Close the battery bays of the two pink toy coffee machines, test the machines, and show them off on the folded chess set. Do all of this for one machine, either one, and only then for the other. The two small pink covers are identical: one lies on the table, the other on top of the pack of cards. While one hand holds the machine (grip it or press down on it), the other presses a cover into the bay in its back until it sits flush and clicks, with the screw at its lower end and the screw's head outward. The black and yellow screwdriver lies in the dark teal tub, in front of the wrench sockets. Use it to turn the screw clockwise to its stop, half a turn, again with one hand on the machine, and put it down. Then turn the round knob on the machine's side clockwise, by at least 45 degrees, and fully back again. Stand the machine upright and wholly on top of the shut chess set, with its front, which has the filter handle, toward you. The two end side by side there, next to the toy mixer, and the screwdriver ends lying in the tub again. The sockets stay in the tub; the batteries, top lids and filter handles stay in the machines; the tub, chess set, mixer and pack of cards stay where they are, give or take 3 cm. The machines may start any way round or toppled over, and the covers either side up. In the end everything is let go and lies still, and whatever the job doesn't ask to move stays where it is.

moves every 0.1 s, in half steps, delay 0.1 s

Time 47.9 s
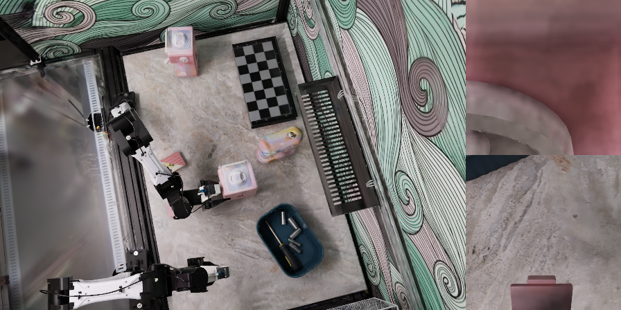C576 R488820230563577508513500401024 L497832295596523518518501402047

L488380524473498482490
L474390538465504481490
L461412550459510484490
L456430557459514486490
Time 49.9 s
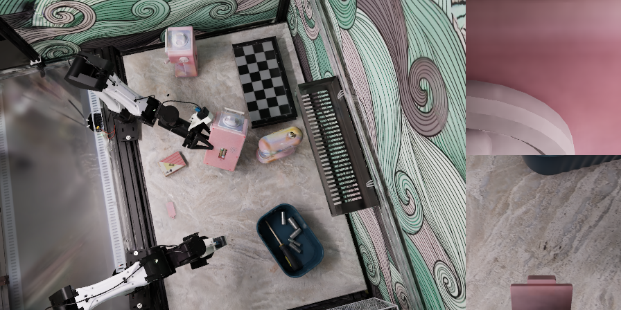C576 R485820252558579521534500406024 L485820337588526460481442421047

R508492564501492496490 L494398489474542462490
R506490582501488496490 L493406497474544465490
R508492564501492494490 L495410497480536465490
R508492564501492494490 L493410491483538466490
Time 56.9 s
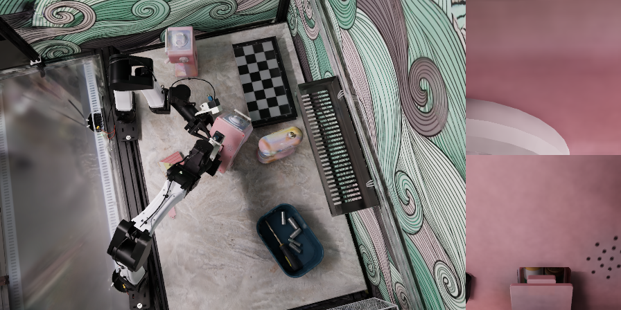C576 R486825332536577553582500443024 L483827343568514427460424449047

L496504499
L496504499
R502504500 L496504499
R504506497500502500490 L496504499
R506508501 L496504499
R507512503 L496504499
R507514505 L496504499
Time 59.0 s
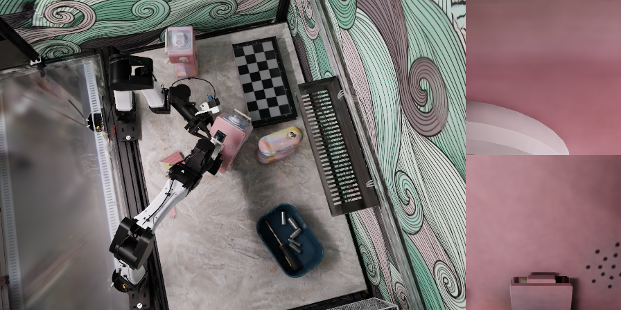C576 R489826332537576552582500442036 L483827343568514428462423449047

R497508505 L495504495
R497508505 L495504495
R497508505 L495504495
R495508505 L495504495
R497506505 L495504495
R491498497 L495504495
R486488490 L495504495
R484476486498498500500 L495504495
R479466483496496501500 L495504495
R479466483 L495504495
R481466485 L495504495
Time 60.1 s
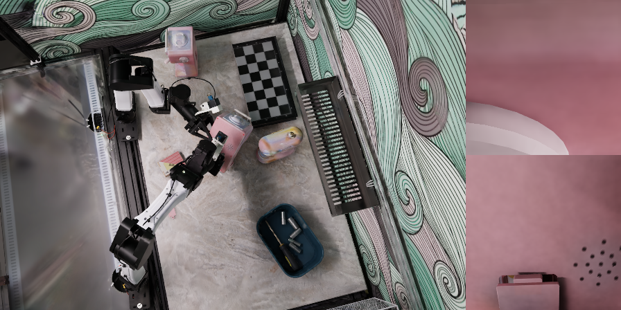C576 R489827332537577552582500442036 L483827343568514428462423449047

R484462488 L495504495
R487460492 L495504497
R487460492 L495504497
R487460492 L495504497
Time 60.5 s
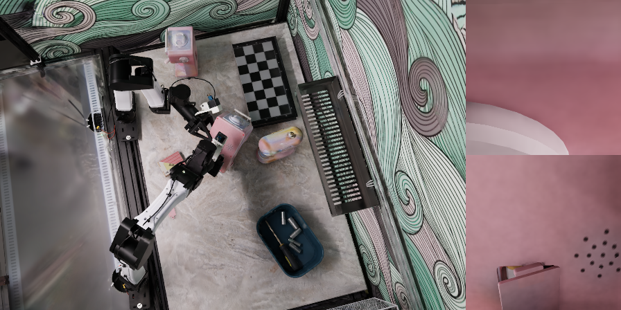C576 R488827331536579550582500443036 L483827343568514428461423449047

R489464496 L495504497
R491476497 L495504497
R496496499 L495504497
R497508496 L495504497
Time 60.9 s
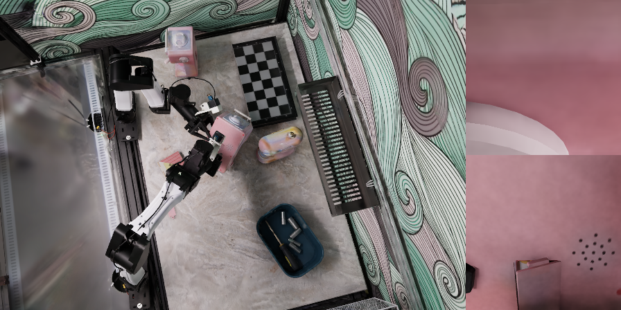C576 R487821330537577553583499444036 L483827343568514428461423449047

R500510498 L495504497
R500508498 L495504497
R500508500 L495504497
R500508500 L495504497
R500506500 L495504497
R500508500 L497504496
R500506500 L495504497
R500506500 L495504497
R500506500 L495504497
R500506500 L497504496
R500506500 L495504497
R500506500 L495504497
R500506500 L495504497
R500506500 L495504497
R500506500 L495504497
R498508502500500500473 L495504497
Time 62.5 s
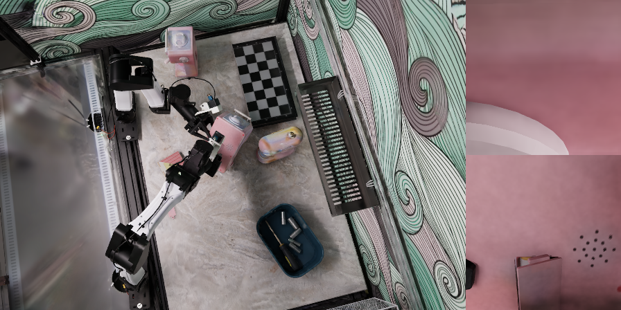C576 R486821330536577552583499444036 L483827343568514428461423449047

R497510505500500500473 L495504497
R497510505500500500486 L495504497
R499506504 L497504496
R500504502 L495504497
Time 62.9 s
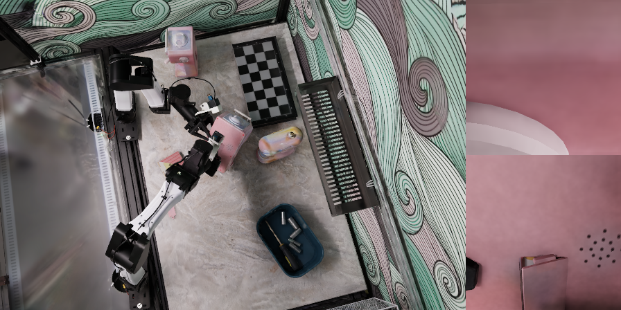C576 R486822331536577552583499444009 L483827343568514428461423449047

L495504497
L495504497
L497504496
R507510505 L495504497
R510518511 L495504497
R512524514 L495504497
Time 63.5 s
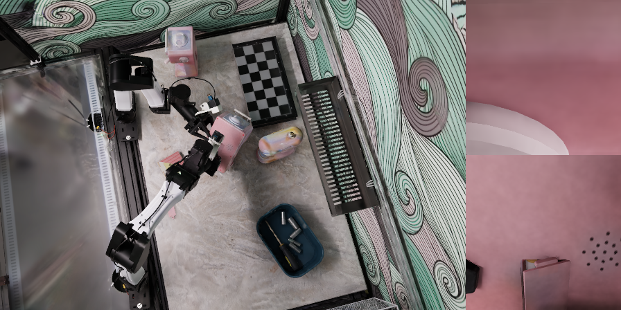C576 R486824331536577552583499444009 L483827343568514428461423449047

R515522518 L495504497
R517514522 L495504497
R520522525 L495504497
R520534523 L495504495
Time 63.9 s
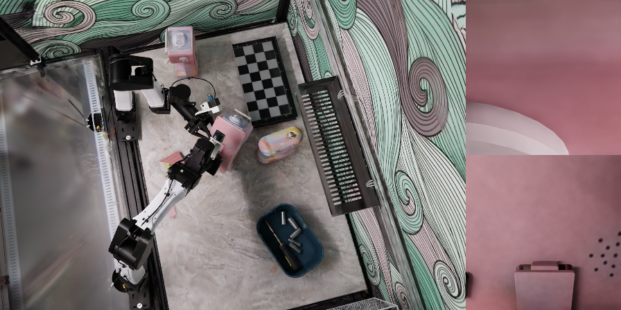C576 R487826332536578552583499444009 L484827343568514428463422449047

R515546520 L493502491
R513556516 L492502489504506497490
R510560513 L492502487505508495490
R510566511 L490502487505508495490
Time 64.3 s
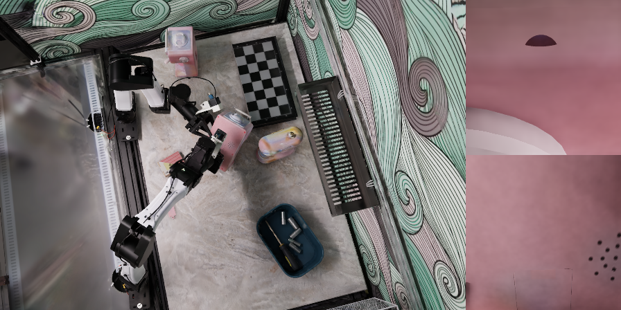C576 R488827334537576553583499444008 L484827344570514430466420450047

R509566509 L490500485505508495490
R507572509 L489500483507510493490
R507578507494500503500 L489500481509510491490
R507584505494500503500 L489500481509512491490
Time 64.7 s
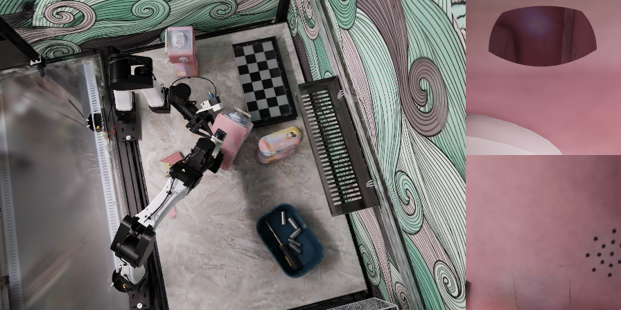C576 R489827335538575554583499444008 L484827345570515430468419451047

R507590505493500505500 L489498481509512491490
R507592505493500505500 L487498480508512489490
R507592503491500505500 L486498478510512488490
R504592501491500505500 L486498478510514486490
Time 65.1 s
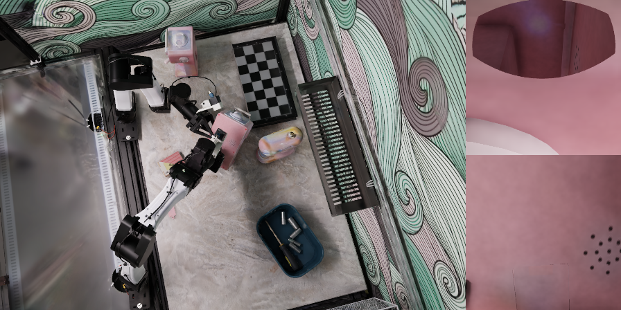C576 R489827335539574556583499444008 L485828346571515431470418451046

R504592499491500507500 L486498476512514486490
R504592499491500507500 L486498476512514486490
R504592499489500508500 L486498476512514486490
R504592499489500508500 L486496476512514486490
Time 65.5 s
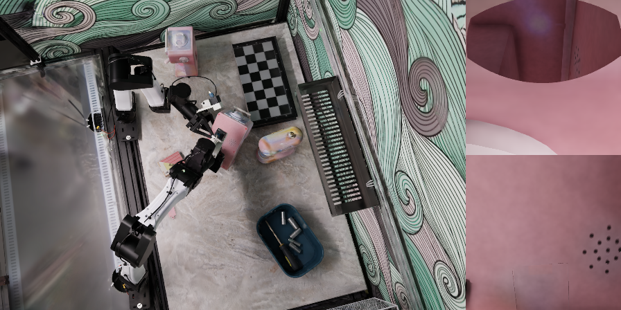C576 R489827336539573556583499444008 L485828346571515431471418451046

R504592499489500508500 L486496476512514486490
R504592499489500508500 L486496476512514486490
R504592497489500508500 L486496474512516484490
R504592497489500508500 L486496474512516484490
R499570494489500508500 L486496474512516484490
R496550488489500508500 L486496474512516484490
R494528485489500508500 L486496474512516484490
R491508481489500508500 L486496474512516484490
R484490472489500508500 L486496474512516484490
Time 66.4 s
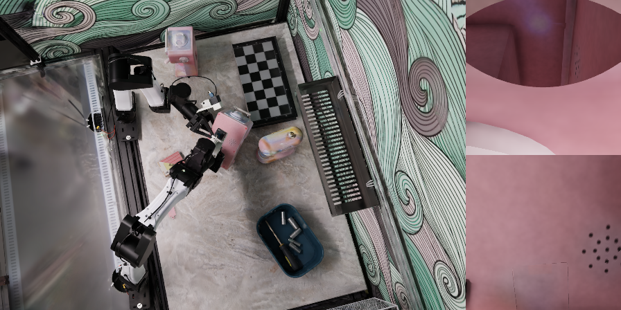C576 R489827336539573556583499444008 L485828346571515431471418451046

R478472463489500508500 L486496476512516484490
R473456456491500505500 L486498478510514486490
R468440452494500503500 L489500483507510493490
R474416435496496499525 L494502487504506497490
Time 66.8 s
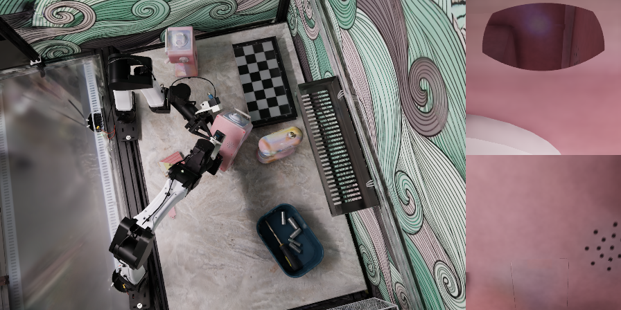C576 R486825331536577552583499444008 L483827344568514428463422449046

R477404418495492497525 L496502488
R507430412489484496514 L497502490
R530464408483478495500 L497504490
R549498410479474495500 L497504490
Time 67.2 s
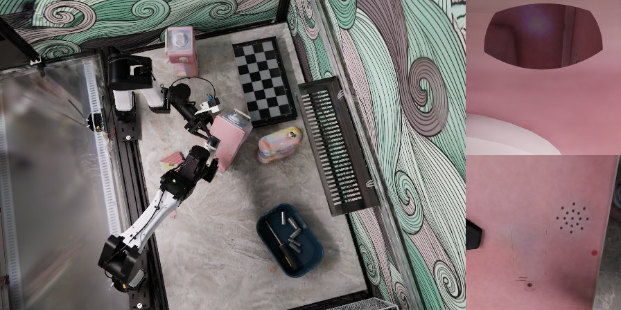C576 R486814322537577552585496447033 L483827343568514428462423449046

R527504437483478496500 L497504492
R522500446485472496500 L497502492
R526498443483468495500 L497504492
R538500431481466493500 L497504492
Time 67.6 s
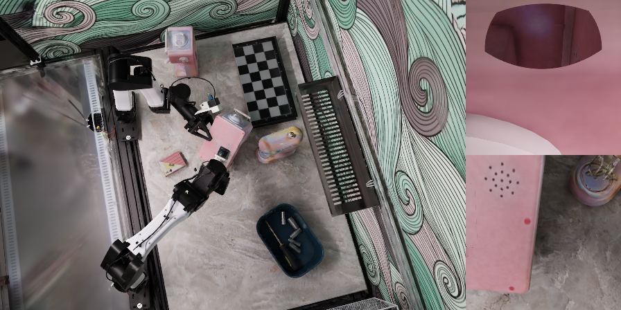C576 R493816311533581548590489457033 L483827343568514428462423449046

R532494446487476494500 L497502492
R533492450487472494500 L497504492
R535494452487468494500 L497504492
R545498440483466495500 L497504492
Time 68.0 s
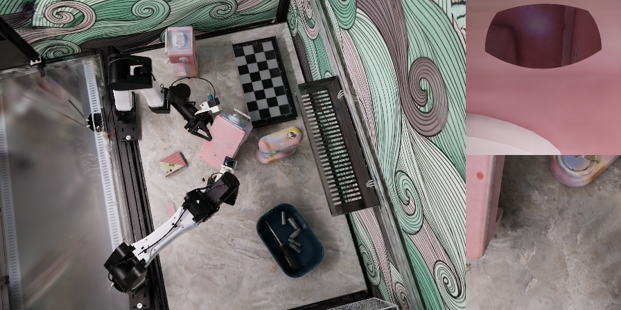C576 R500817302532583545592483466033 L483827343568514428462423449046

R533498450487474496500 L497504492
R529498451487472496500 L497504492
R531498449485468496500 L497504492
R544498441483466496500 L497504492
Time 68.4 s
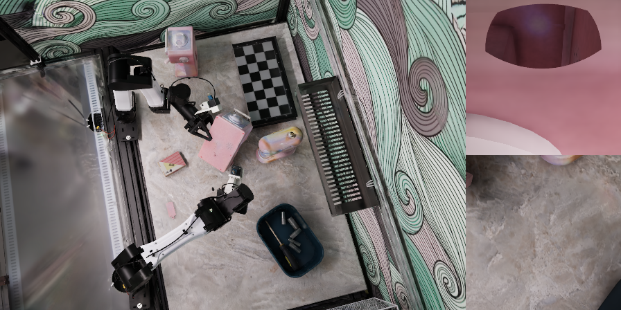C576 R508819293529586542595477480033 L483827343568514428462423449046

R533498450488476498500 L497504492
R527500449488474498500 L497504492
R526500445486470498500 L497504492
R539498439483466496500 L497504492
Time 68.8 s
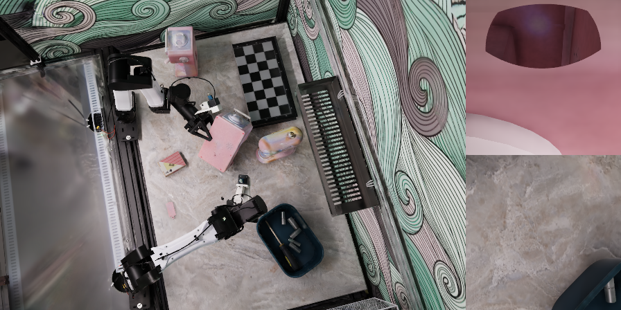C576 R515820285528588538596473492033 L483827343568514428462423449046

R529498449488474498500 L497504492
R524502448488474500500 L497502492
R524502446486470500500 L497502492
R539502439484466498500 L497504492
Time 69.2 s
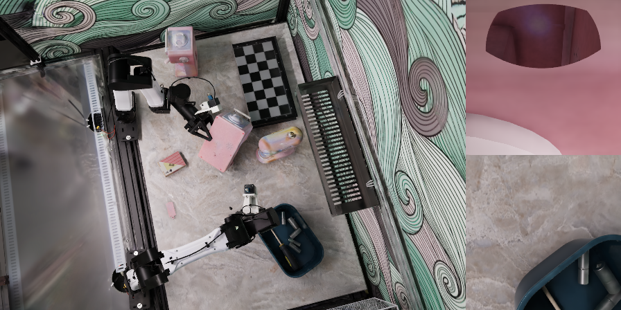C576 R523821277527590535595469505033 L483827343568514428462423449046

R525502450488474500500 L497504492
R522504444488474500500 L497504492
R521502442486472500500 L497504492
R537502436484468498500 L497504492
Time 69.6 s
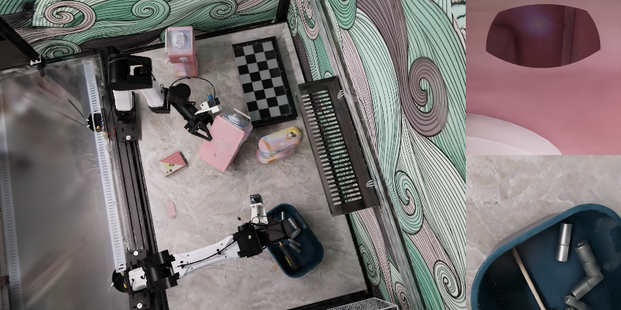C576 R530822268527591531593467516033 L483827343568514428462423449046

R524502448488476502500 L497504492
R519506442486476502500 L497504492
R521506440484474502500 L497504492
R531504437482472501500 L497504492
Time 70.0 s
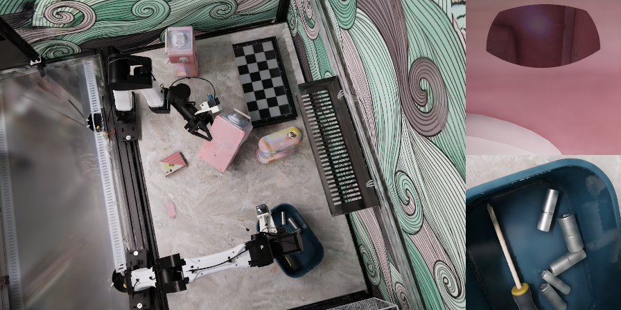C576 R538823260527592528589465530033 L483827343568514428462423449046

R520506446484478502500 L497504492
R510508446484480504500 L497504492
R503506455487480506500 L497504492
R506504459488482504500 L497504492
